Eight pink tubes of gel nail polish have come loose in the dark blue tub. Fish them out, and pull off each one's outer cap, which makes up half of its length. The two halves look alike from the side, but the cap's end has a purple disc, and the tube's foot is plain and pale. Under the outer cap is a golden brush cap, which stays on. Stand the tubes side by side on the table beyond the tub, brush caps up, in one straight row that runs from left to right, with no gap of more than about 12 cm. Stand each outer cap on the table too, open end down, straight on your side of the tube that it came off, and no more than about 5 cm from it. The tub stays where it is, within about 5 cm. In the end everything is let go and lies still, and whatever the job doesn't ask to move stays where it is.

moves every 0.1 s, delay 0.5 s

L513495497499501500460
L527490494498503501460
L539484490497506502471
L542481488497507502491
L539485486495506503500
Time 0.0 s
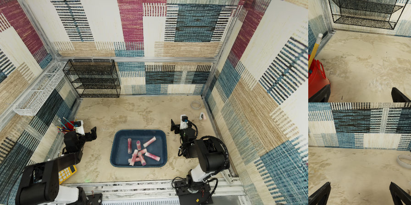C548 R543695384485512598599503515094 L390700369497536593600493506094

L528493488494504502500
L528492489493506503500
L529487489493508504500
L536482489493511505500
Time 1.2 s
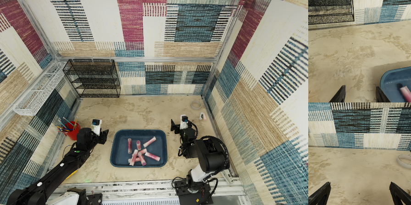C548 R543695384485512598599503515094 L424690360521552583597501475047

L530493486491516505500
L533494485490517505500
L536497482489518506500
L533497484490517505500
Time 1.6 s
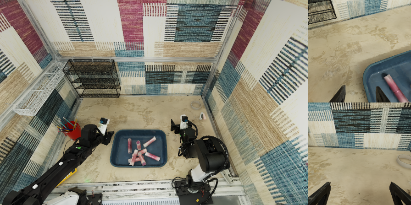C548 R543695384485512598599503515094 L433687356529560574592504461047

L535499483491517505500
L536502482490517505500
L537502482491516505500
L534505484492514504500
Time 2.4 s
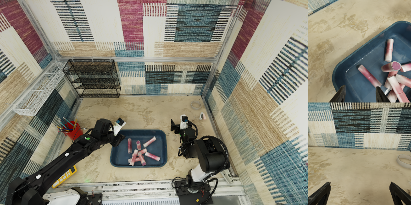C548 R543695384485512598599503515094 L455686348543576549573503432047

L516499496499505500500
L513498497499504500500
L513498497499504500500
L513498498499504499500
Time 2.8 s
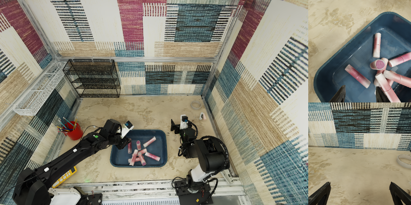C548 R543695384485512598599503515094 L462691343543581540567501426047

L513498498499504499500
L512498498499503499500
L511495498500503499500
L509493499
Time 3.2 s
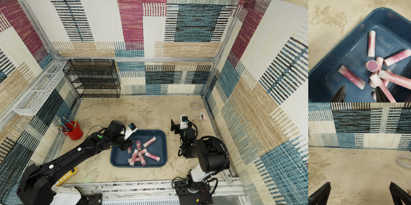C548 R543695384485512598599503515094 L465692342544582537564500423047

L507492500
L506493501
L506493501
L505495500
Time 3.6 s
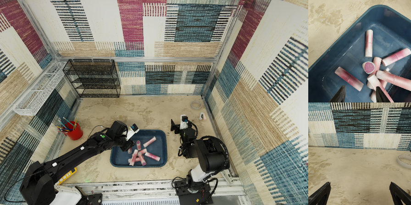C548 R543695384485512598599503515094 L467694341544583535562500422047

L503497499
L501500498
hold
hold
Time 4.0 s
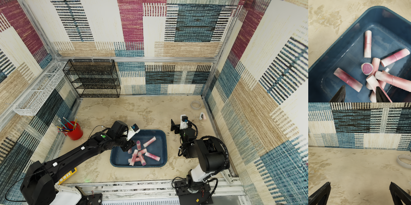C548 R543695384485512598599503515094 L468693342545582535562500421047

hold
hold
hold
L505505502
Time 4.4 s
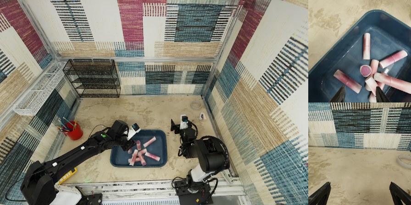C548 R543695384485512598599503515094 L469692341545582535561500421047

L511511504
L516517506
L517518509
L514514510503498499500
L509512510503497499500
L505512509503497499500
L502513507502497499500
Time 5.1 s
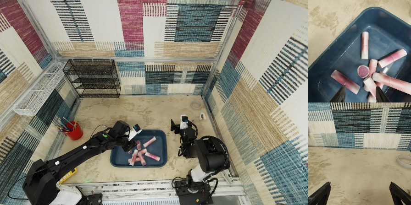C548 R543695384485512598599503515094 L471696341545583532559499420047

L500515505502497500500
L499514503
L499514502
L498514503
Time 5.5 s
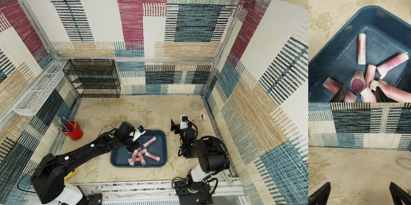C548 R543695384485512598599503515094 L476699343546583532559499419047

L498516502
L497515501
L496512501
L496509501
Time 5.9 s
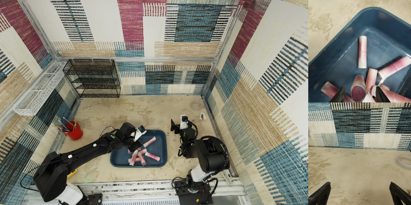C548 R543695384485512598599503515094 L477701344547582534560499420047

L496508500
L495509500
L495509500
L496508500
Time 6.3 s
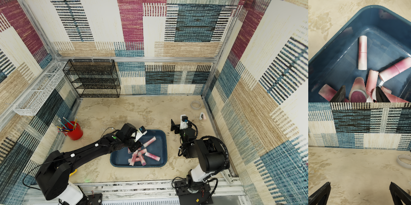C548 R543695384485512598599503515094 L478703344547582534560499420047

L498504501
hold
hold
hold
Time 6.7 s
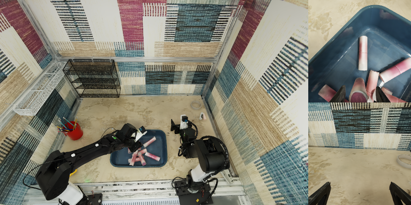C548 R543695384485512598599503515094 L477705344546582534560500420047

hold
hold
L499500499499501500460
L499500499499501500460
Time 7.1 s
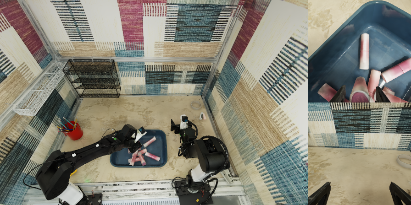C548 R543695384485512598599503515094 L477705344545582535561500421047

L499500499499501500475
L499500499499500500478
L499500499499500500478
L500500499499500500478
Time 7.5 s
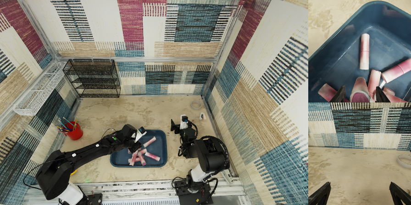C548 R543695384485512598599503515094 L477705344545582535561500421026

R492496489499498495460 L500486499500501500490
R484492479497496491460 L500472499501502499490
R478489471497495487470 L500457498503504498490
R479491469496496485490 L501443500507506496490
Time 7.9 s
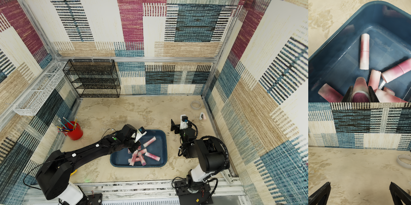C548 R543695384485512598599503515094 L477705344545582535561500421024

R483503470493498483495 L502433501510507494490
R492514478491500485500 L501444501509506494490
R492514476492501483500 L500454499511508494490
R489511472492501481500 L498462496512511493490
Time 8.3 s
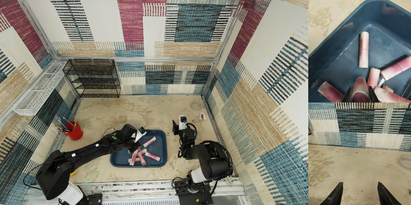C548 R538690379480511597598499520051 L476704343544584532560499420024

R484503468494499481500 L498463495514512493490
R486498468497500480500 L497465494516513491490
R488498470497502478500 L500467494517514490490
R488494471499502478500 L501469495517514490490
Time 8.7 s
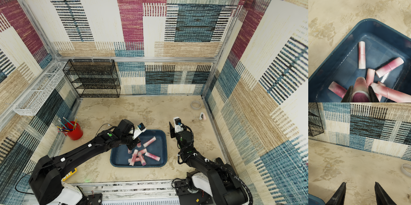C548 R531687372477516596596487525046 L477691343550580535555502417024

R489488471501503478500 L502468496518515489490
R491486471503504478500 L503468496520515489490
R492486474504504479500 L503469495519515489490
R493485474506504479500 L504468494520515488490
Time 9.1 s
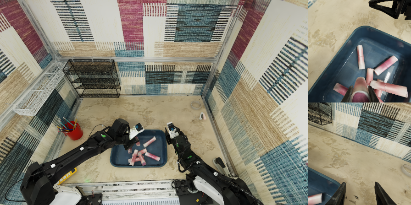C548 R522686360473523594590472533046 L475685341558574535546506412024

R493483474507505479500 L503468495521516488490
R493483477507504481500 L503469495520515488490
R493481477509504481500 L503469494521516488490
R493482476510503481500 L503468492521517487490
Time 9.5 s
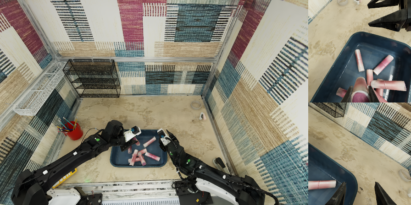C548 R513683349471527592580455539046 L474682338567566535535513407024

R493481477510502484500 L503470492520515488490
R492480477510502484500 L503469491521516488490
R491479476511501484500 L503469490522517487490
R492481479510501487500 L502471491520515489490
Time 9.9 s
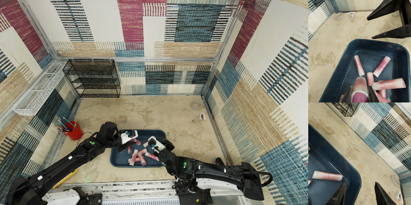C548 R506680339473528592568438539046 L473679337576556533525521405024

R492482478511499486500 L502470489522516488490
R491482477512498485500 L502469487523518487490
R492483481511498488500 L501472488520515489490
R494483484510499490500 L501472487522517488490
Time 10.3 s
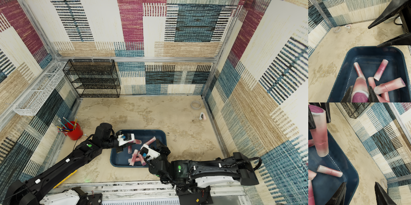C548 R499676330472525593552423537046 L473677334584546528515531406024

R497484487510499491500 L502471484523518487490
R498485490508499493500 L501472481525520486490
R502487496506501497500 L502472479526521486490
R506489502505502499500 L504472478526521486490
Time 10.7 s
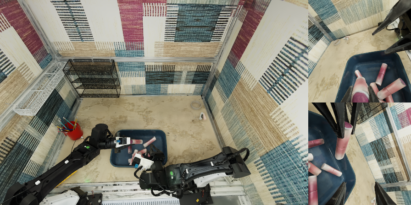C548 R492673321469523592537413534046 L472674332591535522506541409024

R504489502505502501500 L505476479524520487490
R503490502504502501500 L505481482521517489490
R503490502504502501500 L504485485518514491490
R503491501503501501500 L504487486516511492490
